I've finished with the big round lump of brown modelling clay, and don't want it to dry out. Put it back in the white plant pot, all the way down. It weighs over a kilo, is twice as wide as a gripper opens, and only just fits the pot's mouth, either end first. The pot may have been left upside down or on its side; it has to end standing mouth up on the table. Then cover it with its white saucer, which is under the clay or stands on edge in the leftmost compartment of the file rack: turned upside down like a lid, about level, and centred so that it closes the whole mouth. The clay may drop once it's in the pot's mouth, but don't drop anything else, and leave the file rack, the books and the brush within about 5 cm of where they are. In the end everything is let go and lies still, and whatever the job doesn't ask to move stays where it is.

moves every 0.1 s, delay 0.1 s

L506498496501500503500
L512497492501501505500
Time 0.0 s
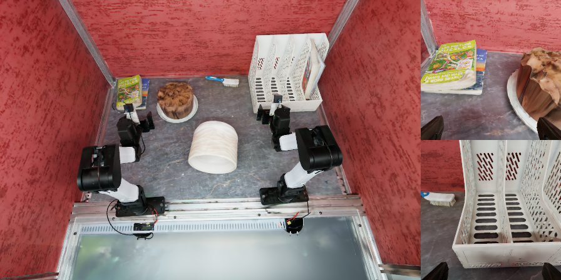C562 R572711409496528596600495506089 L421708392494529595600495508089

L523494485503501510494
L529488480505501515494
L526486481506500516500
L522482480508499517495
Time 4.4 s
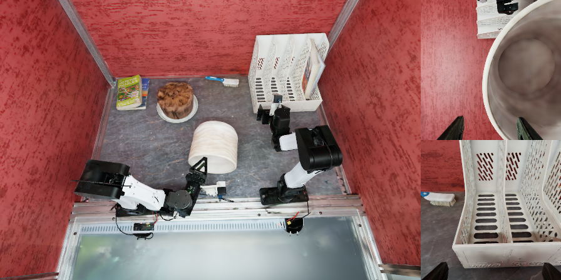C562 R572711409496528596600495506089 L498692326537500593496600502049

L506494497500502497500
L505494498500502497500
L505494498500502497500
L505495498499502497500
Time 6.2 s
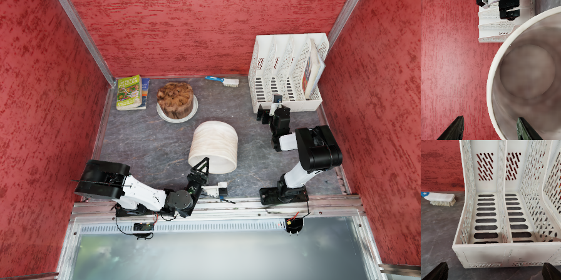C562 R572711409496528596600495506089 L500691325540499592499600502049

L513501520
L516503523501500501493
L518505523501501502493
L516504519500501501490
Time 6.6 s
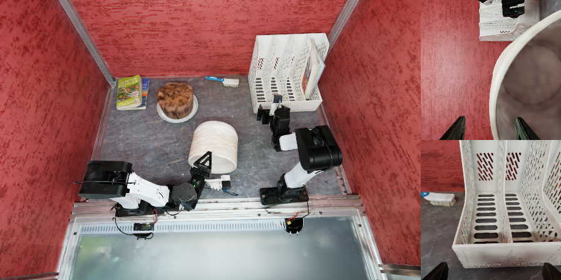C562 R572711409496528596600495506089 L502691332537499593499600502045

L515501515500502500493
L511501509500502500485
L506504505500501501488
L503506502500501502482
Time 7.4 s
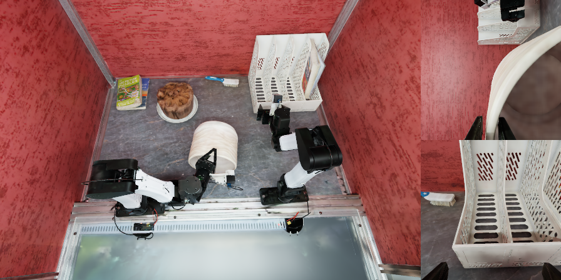C562 R572711409496528596600495506089 L506691336539499592498600502014

hold
L499499501500499500493
L499499501500499500493
L499497501497499500491
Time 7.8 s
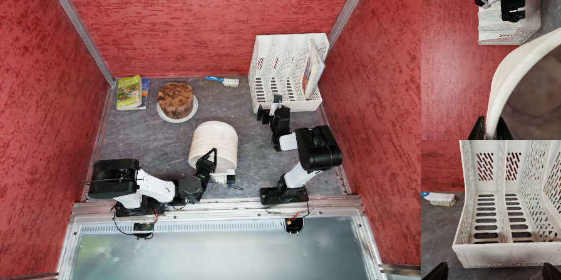C562 R572711409496528596600495506089 L506691336539499592499600502010

L499492501494499500491
L499487501492498499491
L498482502490498498491
L499475502489497495492
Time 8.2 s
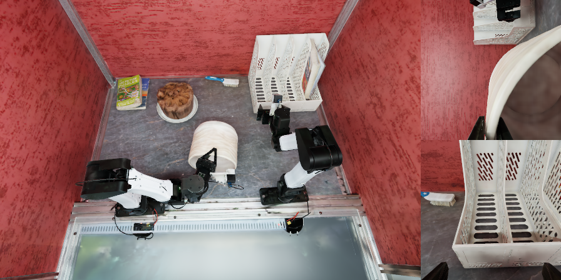C562 R572711409496528596600495506089 L507691337539505592497600496009

L498470501489497494492
L497467502488496493492
L496463503488495492492
L494461505487494491492
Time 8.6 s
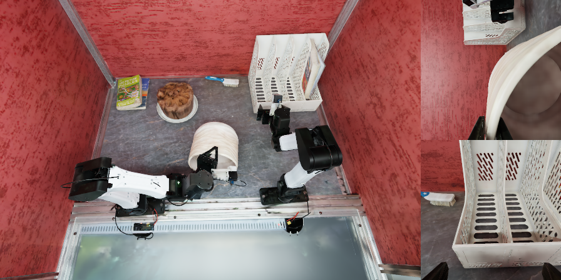C562 R572711409496528596600495506089 L508688337538517591495599483009

L492458506487493490492
L490458507485493490492
L489458508484492491492
L489461510481493492492
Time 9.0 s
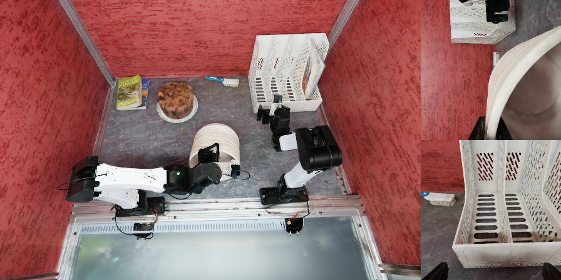C562 R572711409496528596600495506089 L508682338536533587497594466009

L490465510480493493492
L492475511479495494492
L494485510478496497492
L495494510477498498492
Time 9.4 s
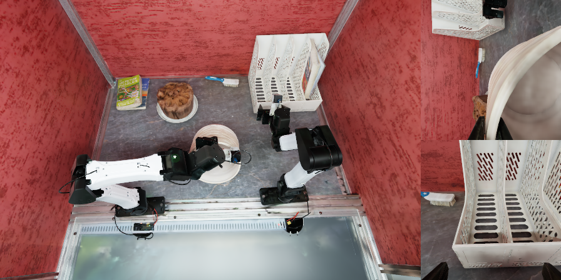C562 R572711409496528596600495506089 L507676341533552579502583445009

L496496510477499498492
L498499511477501498492
L500501512478502497492
L503504517478503497492
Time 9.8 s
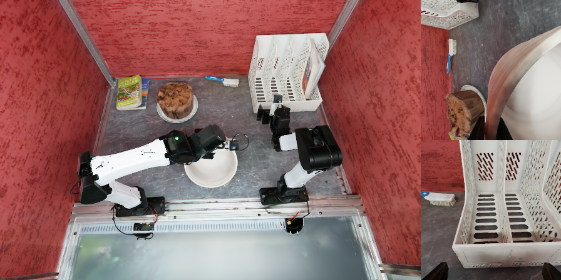C562 R572711409496528596600495506089 L504682346528574562500564423009

L505507522479504498492
L507508526480506498492
L508514525480508499492
L508509514486508499492
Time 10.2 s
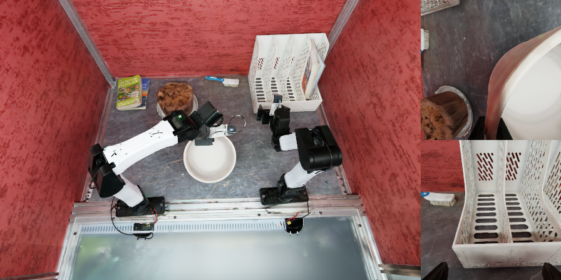C562 R572711409496528596600495506089 L502687356526586543503544410009

L508511510487508500492
L507514510488507501492
L506518512486507502492
L504521513484506502492
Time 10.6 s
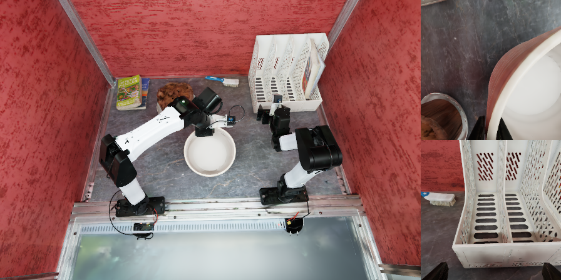C562 R572711409496528596600495506089 L503691363527591530501531405009

L503523511485506502492
L503524509486506503492
L503520503489505503492
L503519501490505503492
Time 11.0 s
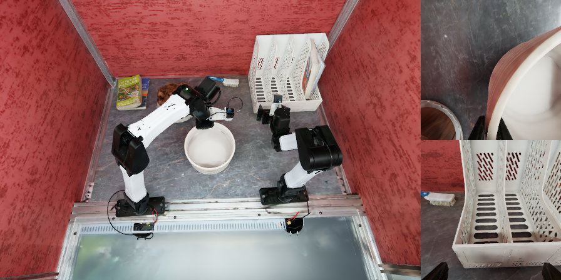C562 R572711409496528596600495506089 L503696371527595515501516401009

L501519500491505503492
L501519500492505503492
L502519498492505503492
L502517497493505504492
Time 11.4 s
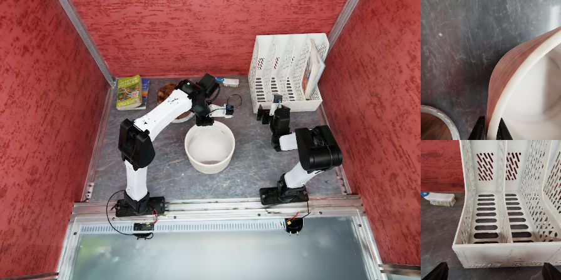C562 R572711409496528596600495506089 L503698373528596510502510401009

L501517497494505504492
L501517497494505504492
L500518497493505504492
L501517496494505504492
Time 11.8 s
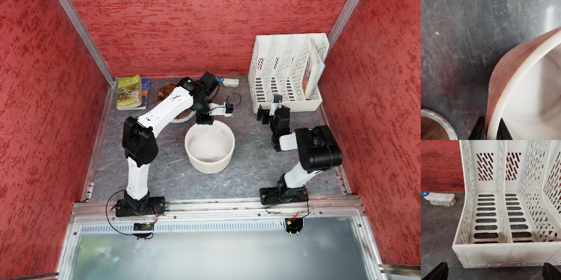C562 R572711409496528596600495506089 L503700375528596506502506400009

L500515494496505504492
L500513492497505504492
L500512492497505504492
L500512492497505504492
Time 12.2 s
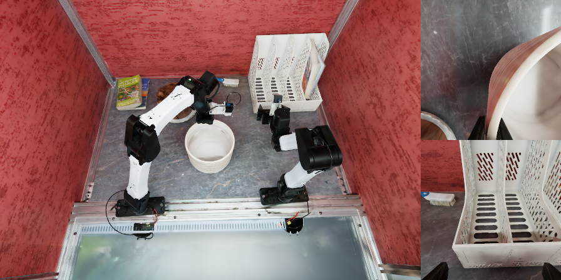C562 R572711409496528596600495506089 L503701376528596504502503400009

L500512492497505504492
L500512492498505504492
L499512492498504504492
L499512492498504504492
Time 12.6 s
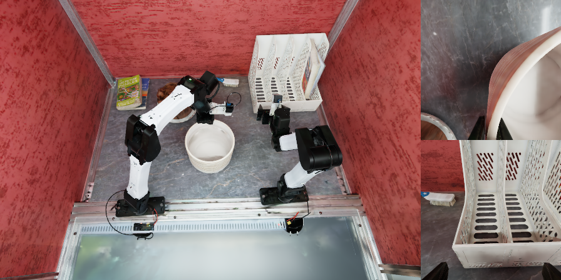C562 R572711409496528596600495506089 L503701376528596503501503400009

L499512492498504504492
L499511492498504504492
L498512492498503504492
L498511492498503504492
L498511492498503504492
R496500502500498500500 L499506496499502502514
R491499503501496500500 L500500500500500500514
R481498507502490500500 L499493500500500500529
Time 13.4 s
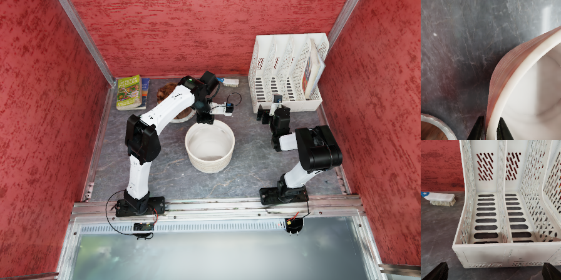C562 R572711409496528596600495506089 L503702376528596503499503400016

R471497511503485500500 L498481500500499499518
R460493515505480500500 L497466501501499498521
R454487517507477500500 L495456500500499499512
R451484517509476500500 L486460500499497496513
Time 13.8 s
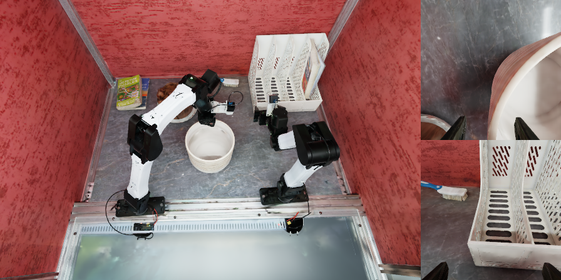C562 R565714411484530594598496518089 L505698378529596505499505400048

R451485516509475500500 L478468499498494494507
R451487515509475500500 L464483502496491489508
R451488514509475500500 L455482507499488483505
R452488512509476501500 L454477511503487477508
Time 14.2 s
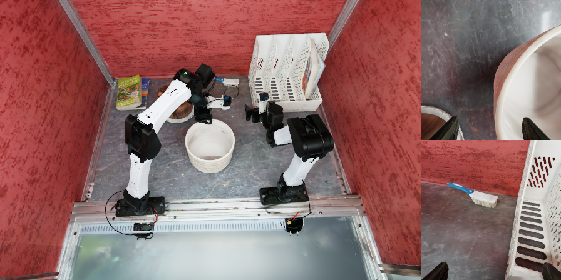C562 R552713414464526590592496539089 L499696379531595503504502400061

R454489510509477501500 L461472515507488473505
R463490507508481501500 L475472514509492476500
R465491507508482500500 L476478513509493477506
R465492507508482500500 L468484513509492479506
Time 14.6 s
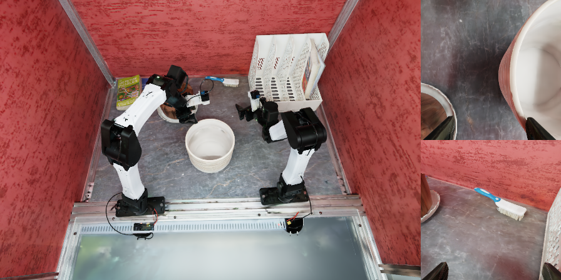C562 R539713417445521581582495557089 L483695382549587511520501402069

R466493507507482500500 L468486509507493479500
R465495506507482500500 L468483508508493477505
R465497506506481501500 L470482508510494476505
R466498505506482501500 L472483505509495477500
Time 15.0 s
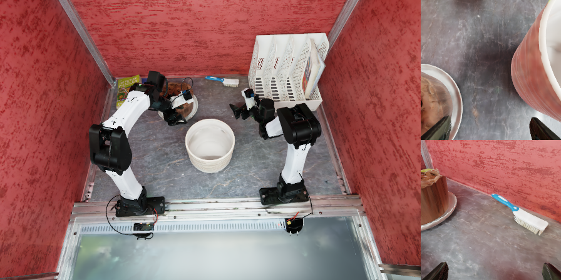C562 R530713419433517572572493569089 L470699384560578518531498405077

R465499505506481501500 L470484507510494477505
R464500504506481500500 L471485509511494476505
R467499504506482500500 L474485507510494479500
R466501504505481500500 L474486510511494479505
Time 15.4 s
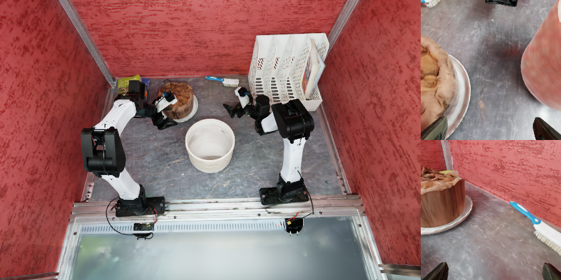C562 R522714421424515563562491578089 L459703385569567526539495408081

R465503504505480500500 L474487513512493478500
R469505503504483500500 L477488512511494480500
R468509501502482500500 L476494516510493479500
R467511501502480500500 L476498520509493478500
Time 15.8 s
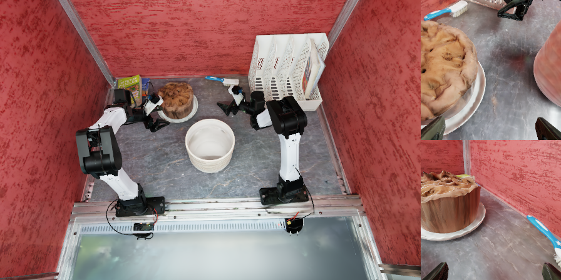C562 R513714423414511551549487586089 L449705388576553538547496412086

R471510501502483500500 L480498517507494480500
R469512501501481499500 L480499520506495480500
R467514500501479499500 L482498523507495480500
R463515503502476499500 L483501526507496479500
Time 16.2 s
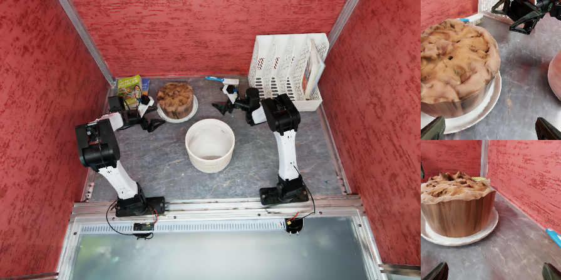C562 R505715425407508537535484592089 L442711393580539546553491416086

R462518502501474499500 L484505525505497479500
R464521499501474499500 L487502527505499481500
R466520498500474499500 L490499527505500483500
R476517495499481499500 L492490520505501487500
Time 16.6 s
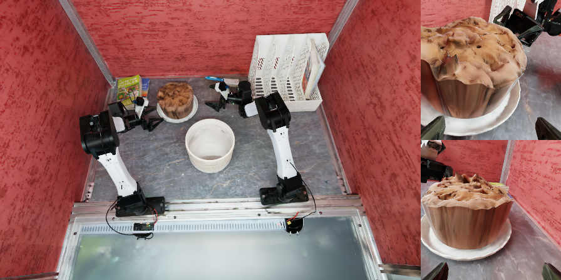C562 R494717428401506515514479597089 L438721401583525550555481419086

R480516494498482499500 L492486520506502489500
R483515495498484499500 L493484519507503491500
R482514498499484499500 L493489519505503491500
R485515496498487499500 L493492513503502493500
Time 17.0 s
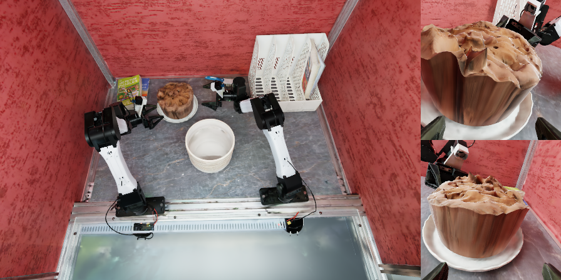C562 R488719429400505500498476597089 L437724406585516550553477418086

R487515494497488499500 L494490509503502494500
R488514495497488499500 L495486507504502495500
R488513497497489499500 L495486508504502496500
R488513497498489499500 L495488507503502497500
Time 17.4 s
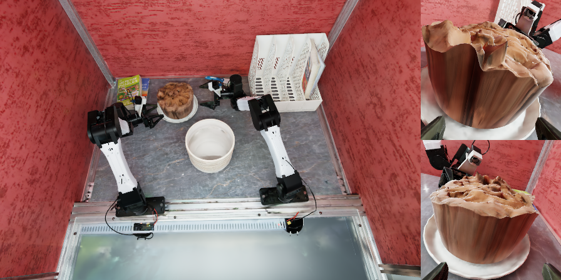C562 R484720429401504489489474596089 L436726409586511550551475418086

R490514495497491499500 L495489506503502497500
R490514495497491499500 L495488504503502498500
R491514495496491499500 L496489502502502498500
R492512496497493499500 L496488501
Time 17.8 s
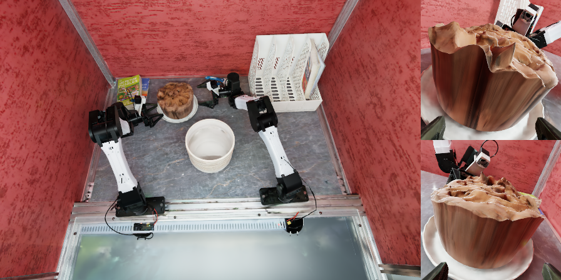C562 R482721430402504482482472594089 L436726410587510549550474417086

R494512495496495498500 L495488502
R496511494496497498500 L496489502
R496510495496497498500 L496490502
R496508495497498499500 L496493501
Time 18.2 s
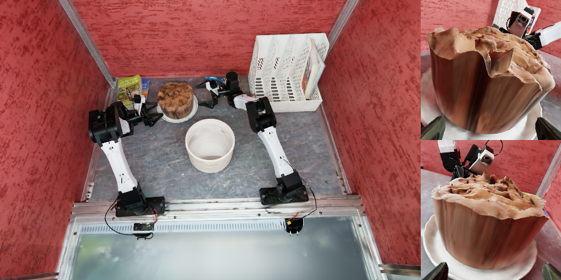C562 R481722430402504479479473594089 L436725410587508548548474416086

R496508496497498499500 L496495500
R497507496498498499500 L498495501
R498506497 L499496501
R500504499 L500496501
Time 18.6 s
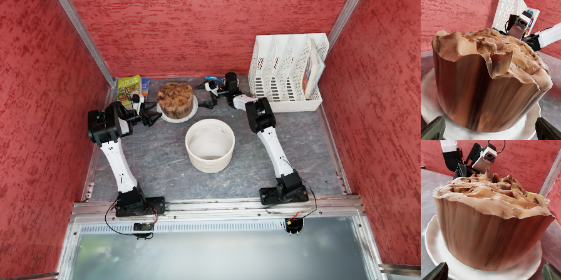C562 R480724429403505478477475594089 L435725410587508548548474416086

L500497501
L500497501
L500497501
L500497500
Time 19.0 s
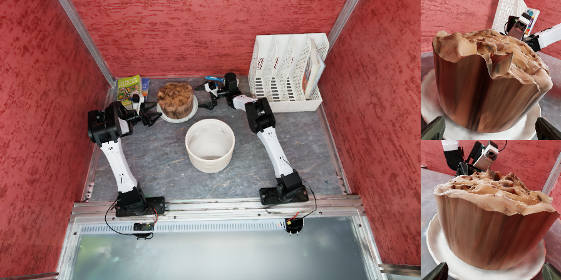C562 R480724428403505477476476594089 L435724410587508548548474416086

L500497500
L500497500
L500498500
hold
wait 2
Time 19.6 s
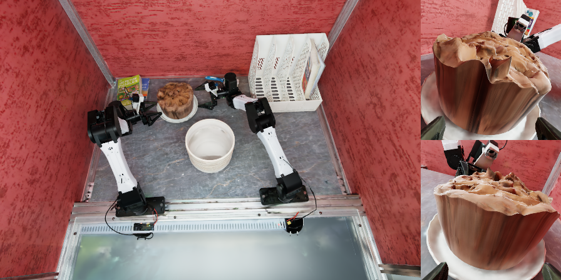C562 R480724428403505477476476594089 L435723411587507548548475416086

hold
R497499500 L503501501
R493500499 L505501502
R485500497 L510501504
R478501495 L514501507
R473502490499499500500 L517501507
R472502487498498500500 L519501506501501500500
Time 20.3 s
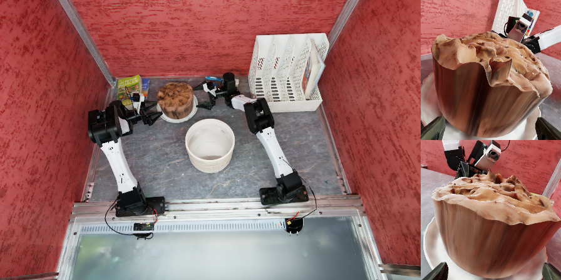C562 R477724427403505476475474593089 L436723411587508548548474416086

R475499486499497500500 L518501504501502500500
R478497485500496501500 L516500502502503500500
R478488483503495502500 L516496501505504501500
R477479482506495503500 L518490501508505501500
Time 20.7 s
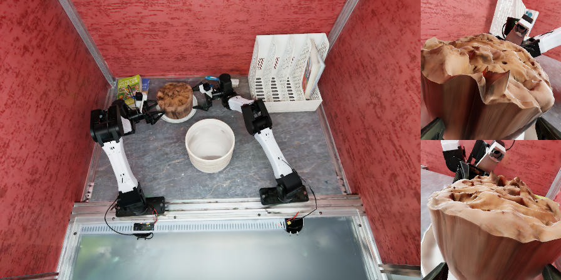C562 R474724426403505475475474593089 L438722412588507547547474416086

R481476477507495504500 L520488495509506501500
R484472472508495504500 L523486490510507501500
R489472464508494504500 L527487483511508502500
R492471459506493503500 L530488476510509501500
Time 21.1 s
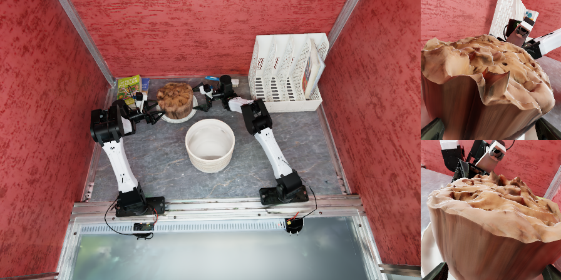C562 R474724425403504477477472593089 L439722411588507547548475416086

R494472456507492504500 L532487473509510501500
R495471456507492504500 L533488472510511501500
R495471456508492504500 L533487472509511501500
R496471455508492504500 L534487471510512501500
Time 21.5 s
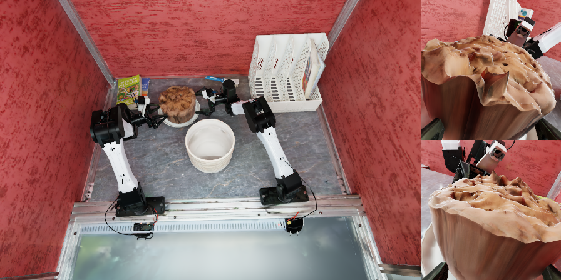C562 R478724418403504478478472593089 L443722405588507546546475415086

R497471455508491504500 L534488470510512500500
R497471455508491504500 L535488469511512500500
R497471454508490504500 L535488468510512500500
R498471453508490504500 L535487468510513500500
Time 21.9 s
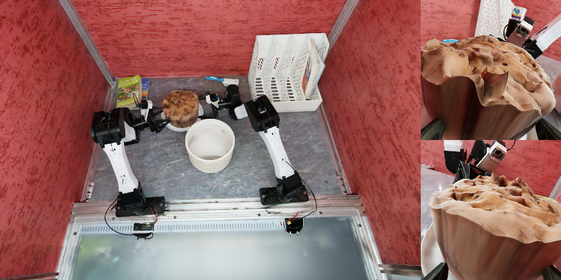C562 R482724411402504479479472594089 L447722399590506544544476414086

R497473455507490504500 L534488470509513500500
R496475457507490503500 L533489471508512500500
R492480463505490502500 L528492476506511500500
R490485468503490502500 L525495480504510500500
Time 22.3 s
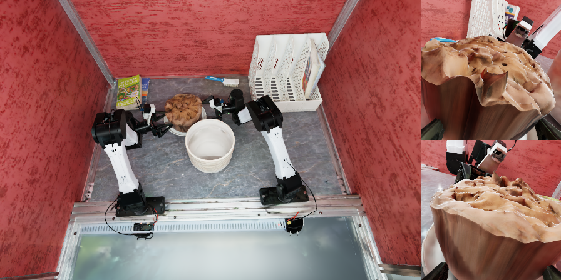C562 R486724405402504480480473594089 L451722393590506542542476413086

R493489476502491501500 L519498485503509500500
R497492480501493501500 L515500486502507500500
R497492480501493501500 L515500487502507500500
R500493483500494500500 L512500487502507500500
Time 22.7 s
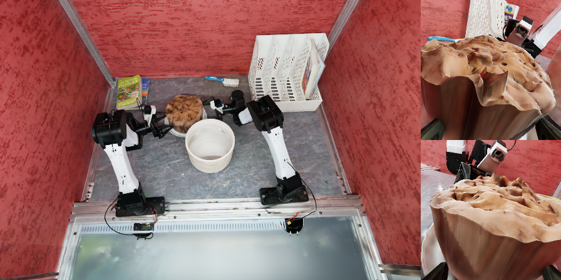C562 R487724404402504480480473594089 L451722392590506542542476413086

R503494486499495500500 L509501489501506500500
R505495488499496500500 L507502489501505499500
R506495490498496499500 L505502489500505499500
R507495491498497499500 L504502490500504499500
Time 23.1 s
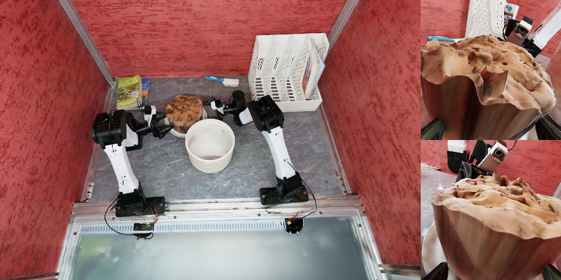C562 R488724403402504480479473594089 L451722392590506542542476413086

R508495494 L502503490499504499500
R509495497498500500500 L501504490499503499500
R508494498 L501504490499503499500
R506493497 L501504490499503499500
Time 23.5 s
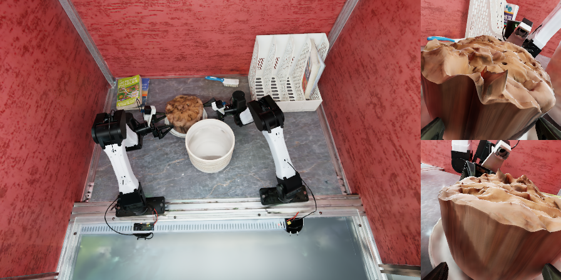C562 R489725402403505478477475594089 L451722392590506542542476413086

R505493498 L502504491499503499500
R504493498 L502504492
R504494498 L502504492
R504494498 L502504492
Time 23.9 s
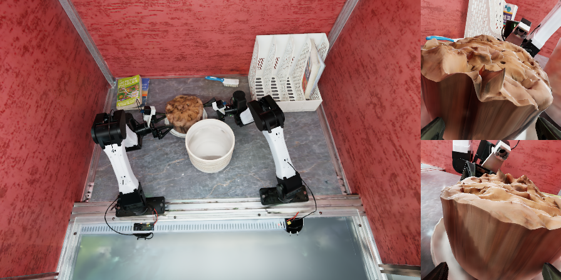C562 R490725402403505477477475594089 L451722391591506542542476412086

R503493499 L502504492
R502491500 L502504493
R500490501 L502503495
R499491501 L502503496
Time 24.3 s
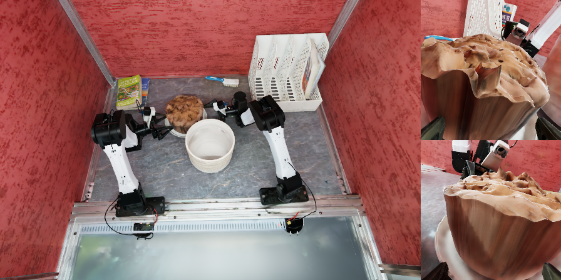C562 R491726402403505478477477595089 L451723390591506541541476412086

R499494501 L502503497
L502503497
L502503498
L501503499
